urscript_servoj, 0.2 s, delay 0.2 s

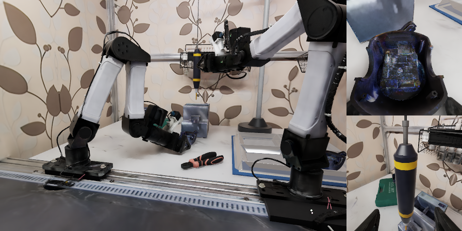R joints 31 81 57 20 -13 -1, 379 -33 329, 72 69 -6, 70 -72 -1, 66. L joints -44 116 22 66 -13 -4, 309 61 13, 77 -44 -45, -50 -87 -1, 96. Camera -508 -114 287, 96 23 -18, 24 -97 0
servoj([0.5409, 1.4183, 1.0035, 0.3501, -0.2216, -0.0158]) # right
rq_move(81) # right
servoj([-0.7643, 2.0301, 0.3918, 1.1459, -0.2228, -0.0722]) # left
rq_move(2) # left

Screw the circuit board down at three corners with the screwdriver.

servoj([0.5743, 1.5689, 1.1530, 0.3859, -0.1760, -0.0043]) # right
servoj([-0.7690, 2.1541, 0.3780, 1.4797, -0.2543, -0.0397]) # left
rq_move(0) # left
